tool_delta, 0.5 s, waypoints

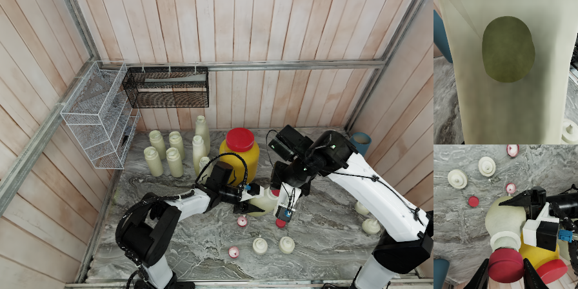R 164 618 364, -21 96 19, -92 -26 28, 38. L 133 766 394, 93 34 -10, -16 15 -97, 44. Camera 911, -2 75 66, 100 3 0

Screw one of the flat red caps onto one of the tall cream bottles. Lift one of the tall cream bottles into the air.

R498500533502500502462 L500500500500500500456
